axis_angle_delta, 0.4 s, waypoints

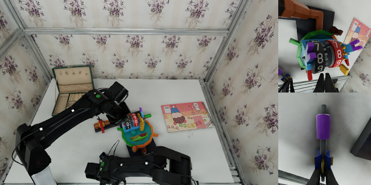R 102 2 23, 28 -16 -95, 67 -67 32, 8. L 296 -14 189, 19 -40 -90, 40 -80 44, 2. Camera -113 -62 867, 65 -1 -76, 0 -100 2

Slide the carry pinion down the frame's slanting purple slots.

right position: 0.0 0.0 0.0; gripper: 0.0
left position: 0.1 -0.3 0.6; rotation: -0.63 -0.78 -0.03 1.2; gripper: 0.2
